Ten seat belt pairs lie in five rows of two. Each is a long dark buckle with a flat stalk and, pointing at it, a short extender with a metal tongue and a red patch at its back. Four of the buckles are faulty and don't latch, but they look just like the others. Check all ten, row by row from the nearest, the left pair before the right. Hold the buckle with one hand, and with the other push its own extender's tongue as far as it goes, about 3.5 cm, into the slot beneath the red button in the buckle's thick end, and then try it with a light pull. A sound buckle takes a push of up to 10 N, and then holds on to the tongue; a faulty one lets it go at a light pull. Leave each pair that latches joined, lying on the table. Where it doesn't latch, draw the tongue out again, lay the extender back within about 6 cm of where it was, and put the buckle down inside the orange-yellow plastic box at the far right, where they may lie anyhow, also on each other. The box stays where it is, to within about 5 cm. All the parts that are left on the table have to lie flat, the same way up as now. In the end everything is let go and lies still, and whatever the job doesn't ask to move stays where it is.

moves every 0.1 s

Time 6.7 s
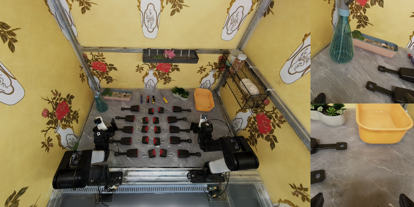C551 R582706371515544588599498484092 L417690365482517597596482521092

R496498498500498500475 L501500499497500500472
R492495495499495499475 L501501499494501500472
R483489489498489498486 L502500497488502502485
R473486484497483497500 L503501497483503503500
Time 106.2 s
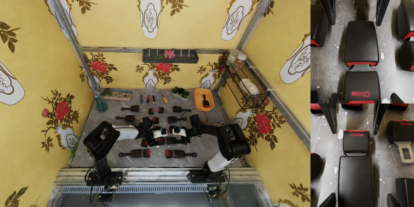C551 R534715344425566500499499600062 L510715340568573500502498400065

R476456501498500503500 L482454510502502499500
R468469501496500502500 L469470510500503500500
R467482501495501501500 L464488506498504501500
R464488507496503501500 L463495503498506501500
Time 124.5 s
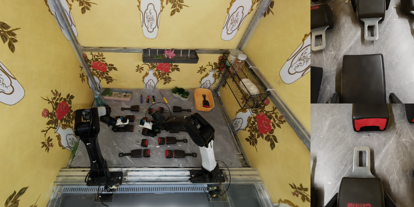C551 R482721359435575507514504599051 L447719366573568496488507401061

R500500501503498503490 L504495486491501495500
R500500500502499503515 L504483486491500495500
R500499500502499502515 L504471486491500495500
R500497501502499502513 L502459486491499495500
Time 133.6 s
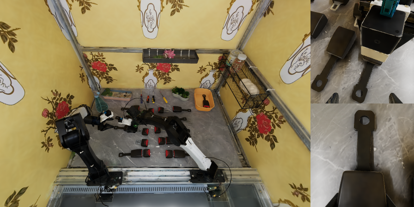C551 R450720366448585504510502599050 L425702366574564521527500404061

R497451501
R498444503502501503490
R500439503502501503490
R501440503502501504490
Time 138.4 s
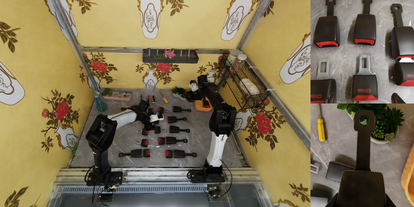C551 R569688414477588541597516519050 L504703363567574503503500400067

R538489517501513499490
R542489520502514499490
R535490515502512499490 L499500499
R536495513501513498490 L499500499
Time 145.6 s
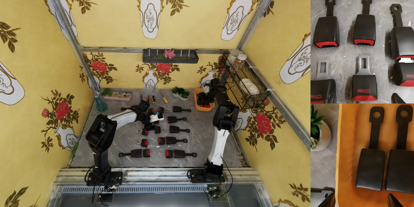C551 R596702419486591538599517497063 L504703363567574502503500400067

R472457483513481504500
R471456490517479504500
R468459490518477504500
R472466490515481504500
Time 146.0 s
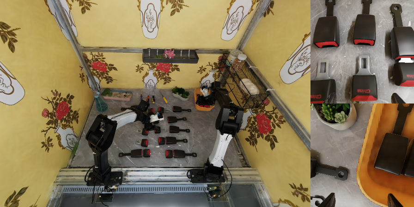C551 R591700411477589539597519514063 L504703363567574502503500400067

R470464488516479505500
R465462487518476505500
R470464490515480505500
R467464487516478505500
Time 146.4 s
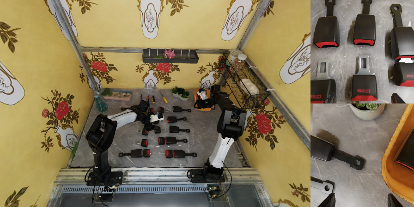C551 R584698404466585539592521534063 L504703363567574502503500400067

R464465485517476506500
R469469485514480505500
R466468484515478505500
R464468482516476506500
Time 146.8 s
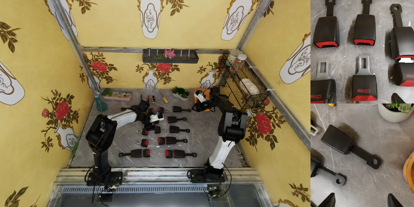C551 R577698397456582537583521551063 L504703363567574502503500400067

R469470485513481506500
R467472482514479506500
R465475480515477507500
R469477481513480506500
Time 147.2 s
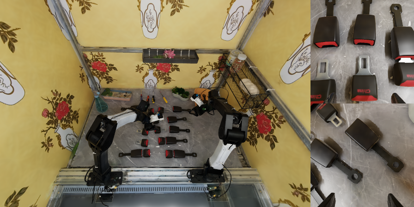C551 R570698390447579533572520567063 L504703363567574502503500400067

R467478481513479507500
R465480480514477507500
R470480482513481507500
R467481479513479507500
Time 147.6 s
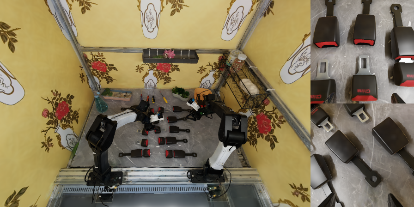C551 R562701383440575526558519580063 L504703363567574502503500400067

R466481478514477507500
R470480483513480507500
R468482480513479508500
R468483477513478508500
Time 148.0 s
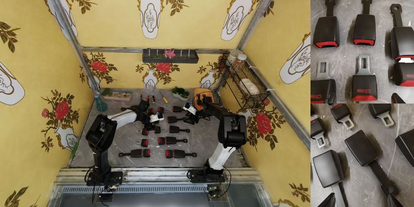C551 R555703377434572519541514590063 L504703363567574502503500400067

R471483479511481508500
R471482481511482508500
R474481484511484508500
R475482483510484508500
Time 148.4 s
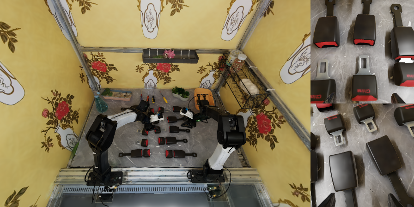C551 R549705370429570511525510596063 L504703363567574502503500400067

R477482485509486508500
R482479491508490507500
R484480492507491507500
R485480493506492507500
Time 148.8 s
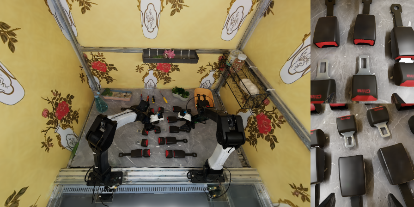C551 R546706367428569507516507598063 L504703363567574502503500400067

R484480492505493507500
R484481491505493507500
R484481491504493507500
R485481493505494506500
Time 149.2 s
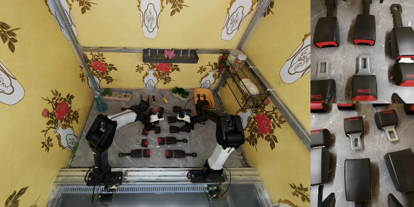C551 R544707365427568504509505599063 L504703363567574502503500400067

R487480495504495506500
R488480495504496506500
R490479497504497506500
R490479498503497506500
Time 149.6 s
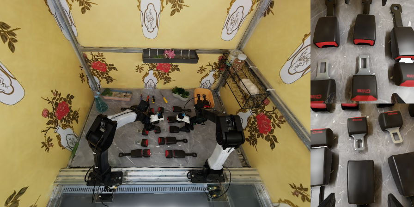C551 R543707364427568503507504600063 L504703363567574502503500400067

R490478499503498506500
R490478499503498506500
R491478499503498506500
R492480500502499506500
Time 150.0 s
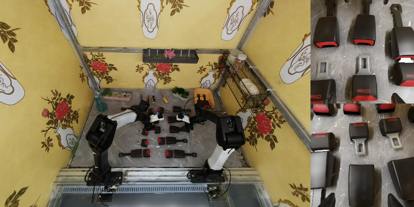C551 R541704363425566503505502600063 L504703363567574502503500400067

R495486500501499504500
R497492501
R499496502
R500498502
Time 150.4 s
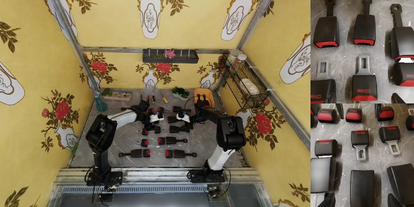C551 R540702363423563502505502600063 L504703363567574502503500400067

hold
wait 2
R501506501 L500505500
R501511501 L501510500
R501524500 L501523499
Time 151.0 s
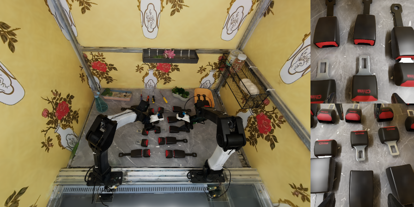C551 R540702364423563503504500600063 L504704363567574503503501400067

R501534500 L502532499
R501536497 L502532500
R501536497 L503532501
R501531498 L503529501
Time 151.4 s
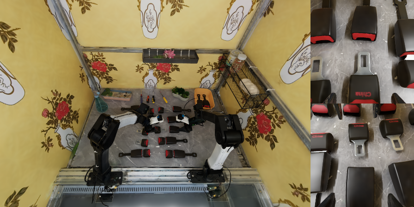C551 R540709364423563503504500600063 L504710362568574503503501400067

R501530498 L502527500
R501527496 L502525499
R501525496 L502522499
R501522496 L502520499
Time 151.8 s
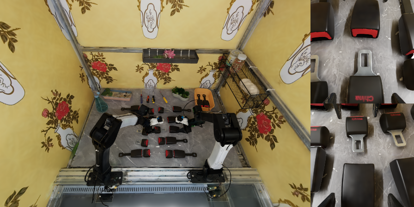C551 R540713365423563504504499600063 L504714363568573504503502400067

R501523495 L501520499
R501523494 L501521498497500502500
R501522493 L500520497497500502500
R501520493 L500518497497500502500
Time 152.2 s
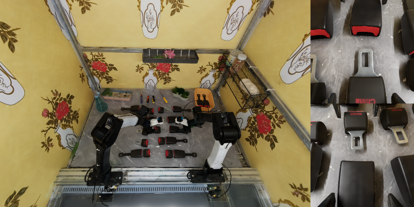C551 R540716365422563504504498600063 L504716363568573504503502400067

R501518493497500499500 L500516497
R501517493497500499500 L500515497
R501516492497500499500 L500515497497500501500
R501515492496500499500 L499515496497500502500
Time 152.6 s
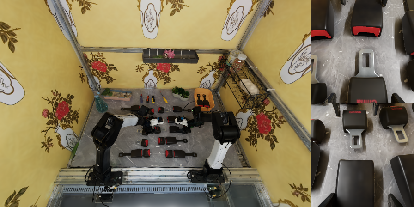C551 R540717365422563505504498600063 L505717363568573504503502400067

R501515491496500499500 L499515496497500502500
R501514491496500499500 L499513496497500501500
R501514492496500499500 L500508498
R501512493497500499500 L501502500
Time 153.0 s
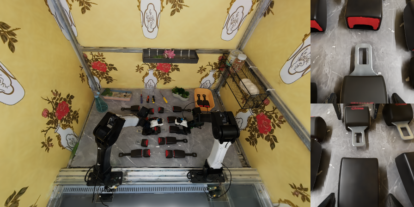C551 R540719364423563504504500600063 L504720362567574502503500400067

R501507496
R501503499 L501498500
hold
hold
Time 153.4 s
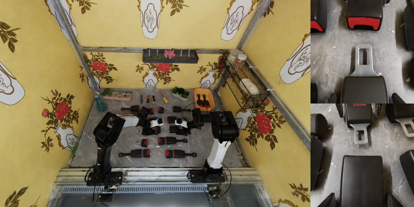C551 R540720363423563503504501600063 L504720362567574502503500400067

hold
hold
R501501500499500500466 L500499500500500500463
R501501500500500500466 L500499500500500500463
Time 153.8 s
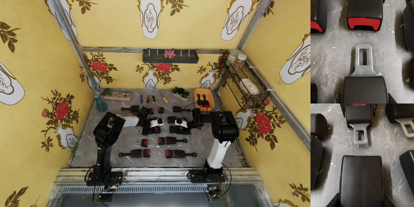C551 R540720363423563503504501600049 L504720362567574502503500400051

R501500500500500500481 L500499500500500500480
R501501499499500500483 L500499500500500500480
R501501499499500500483 L500499500500500500480
R500501500499500500483
R500499500 L502495500
R500497500 L504491501500501500490
R500496501 L507491502500503500490
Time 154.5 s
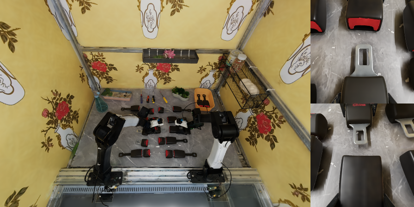C551 R540720363423563503504501600048 L505720362567574501503499400051

R500495502500499500490 L510490503501504500490
R500494503 L512490505502505499490
R500494503 L509494504501504499490
R500496503 L506501503501504500490
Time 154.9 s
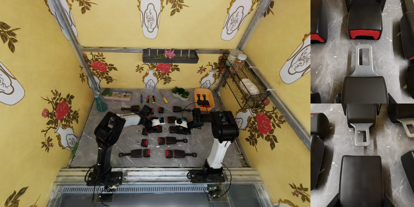C551 R540720363423564502503501600048 L507718363567574500500499400051

R499497504 L504506502
R499497504 L504506502
R499497504 L504503503
R500497504 L504499504502502499490
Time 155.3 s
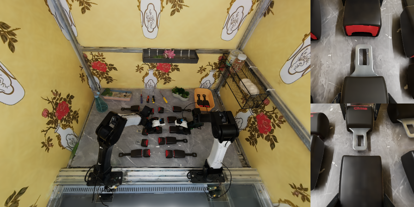C551 R540720363423564501502501600048 L507720362566575498499498400051

R500497504 L504497505503502498490
R499497504 L504497505503502498490
R499497503 L504497505502501498490
R499497503 L503498504
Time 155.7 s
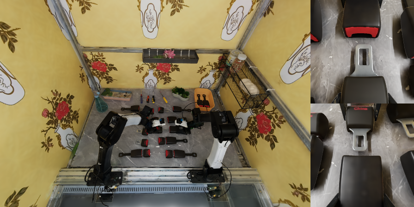C551 R540720363423564501502501600048 L508720362567575498498499400051

R500498502 L502498503
R500498502 L501499502
R499498502
R499498502
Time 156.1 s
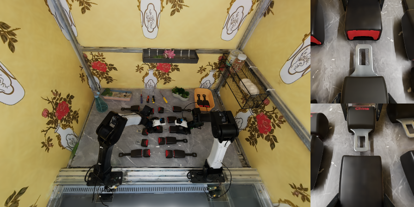C551 R540720363423564501503501600048 L508720363567574498498500400051

R499498502
R500498502
R499498501
R499498501
R499498501
R500498501
R500498501
R499498500
R499498500
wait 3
R498498500
R498497500
R497496500500499501490
R496495499
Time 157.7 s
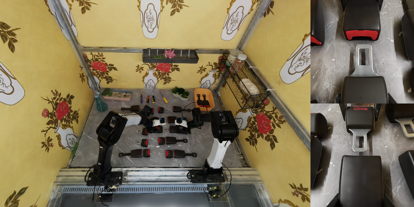C551 R540720364423564502503501600048 L508720363567574498498500400051

R494495499
R493496498
R493496498
R493496498
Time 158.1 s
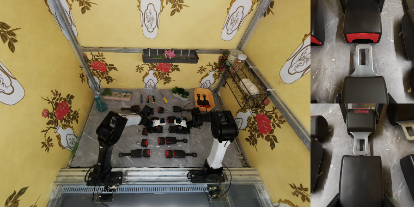C551 R539720364423564501502501600048 L508720363567574498498500400051

R491496499 L501499500
R488496499 L502499499500501500490
R486494499501499503490 L507495500501502497490
R487493498501498505490 L511493499502502495490
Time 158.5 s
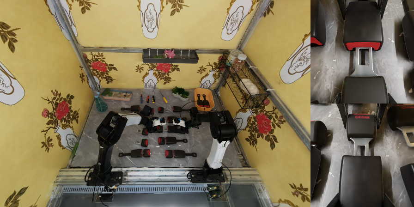C551 R536719364422563501502501600048 L509719363568574498498500400051

R490493497501499505490 L512492499502502495490
R490495497500499505490 L514492499502502495490
R489497496500499504490 L516492499502502495490
R488498495500498504490 L519491499502502495490
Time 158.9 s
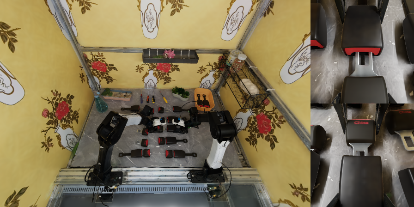C551 R535719364421562501502501600048 L510719364568573499498500400051

R488498495500498503490 L518492498502503495490
R487497494500498504490 L520490498502503495490
R487497494500498504490 L520490497502503495490
R490498495500499504490 L517490497502503495490
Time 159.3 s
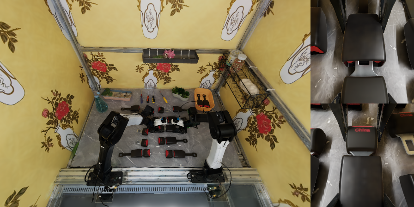C551 R533719364421562501501501600048 L511719364569573499498501400051

R490497494500498504490 L517489497502503495490
R491497495500498504490 L515489497502503495490
R491496495501498504490 L516488497502503495490
R491496495501498504490 L515489497502503495490
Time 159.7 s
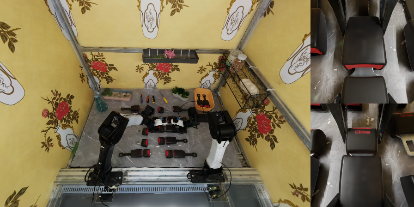C551 R533719364421561501502501600048 L512719364569573499498501400051

R491496495501497504490 L515488497502503495490
R491496495501497504490 L516488497502504495490
R491496495501497504490 L515488497502504495490
R491496495501497504490 L515489497502504495490
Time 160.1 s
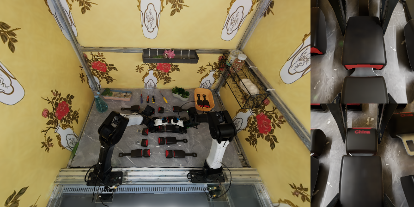C551 R533719364421561501502501600048 L512719364568573499498500400051

R492496495500498504490 L515489498503504494490
R492495496501498504490 L515488499503503494490
R492494497501498504490 L515488500503503494490
R492494497501497504490 L515487500504503493490
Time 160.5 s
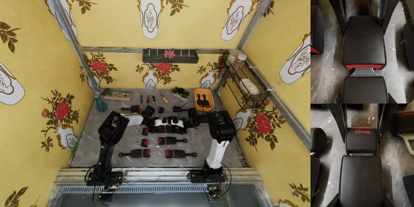C551 R533720364421561501502501600048 L512720363568574498498499400051

R492493497500497504490 L515487500504504493490
R492493497500497504490 L514487500504504493490
R492493497500497504490 L514487500504504493490
R496496498500499502490 L509491500503502495490
R500498499499500501490 L504494500502501497490
R503500499499500500490 L500497500501500498490
R504501499499501499490 L499497500
R506502500 L496499500500500500490
R508503500498502498490 L494501500500499500490
R510504500498502497490 L492502500500499501490
R512505501498502496490 L489504500499498502490
R514506501498503495490 L487506500499497503490
R514506502498503495490 L486506500498497503490
R513506501498503495490 L486506500498497503490
R513506501498503495490 L486506500498497503490
R513506501498503495490 L486506500498497503490
R512506501498503495490 L486506500498497503490
R512506501498502495490 L487506499499498503490
R511506501499502495490 L488506498498498503490
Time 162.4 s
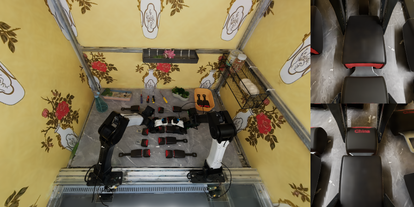C551 R533720363421562501502502600048 L512720363568573498498499400051

R511506502500502495490 L488505499498498504490
R510505504500502496490 L488505501499498505490
R510505504500502496490 L488504501499498505490
R509505504500503496490 L489504501499497505490
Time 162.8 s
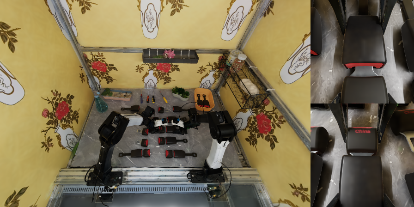C551 R534720363421562500502502600048 L512720363569572498497499400051

R508506503500503496490 L489504501499497505490
R508506503500503496490 L489505501499497505490
R508506503500503496490 L489505501499497505490
R508506503500502496490 L489505501499497505490
R508506503500503496490 L489504501499497505490
R508506503500503496490 L489505501499497505490
R508506503500503496490 L489505501499497505490
R508506503500502496490 L489505501499497505490
R506505503500502496490 L491504501499498504490
R504505503500501497490 L493503501500499504490
R500504502501500497515 L497502501500499504515
R497503502501500498515 L500501500501500503515
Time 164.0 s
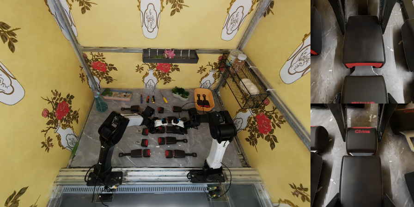C551 R534720363422562501502502600055 L512721362568573497498498400058

R496501502501499498513 L501499501501500503513
R491497500 L506494502503501500500
R490484499 L507480503504502499500
R491472497 L508466503504502499500
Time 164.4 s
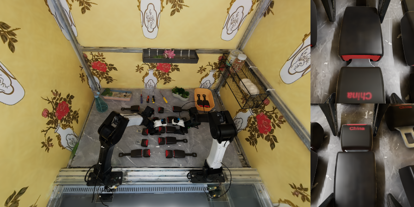C551 R535719365423564502503501600061 L510721361566575496499496400065

R491457497 L508451505504500499500
R490450496 L508440507504499498500
R487460495498497501505 L502449507500494499500
R484473492496497500505 L496464506495488500500
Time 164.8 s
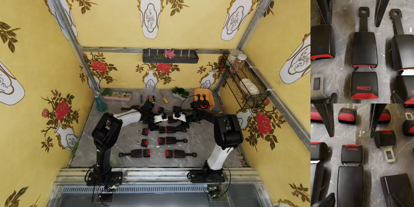C551 R535704367423564505503496600065 L510705363568574499501498400065

R479489492494497500500 L489482506490482502500
R476497493494497499500 L486491508487478502500
R476498497496498499500 L485493509487476502500
R476500500497498499500 L484494509487475501500
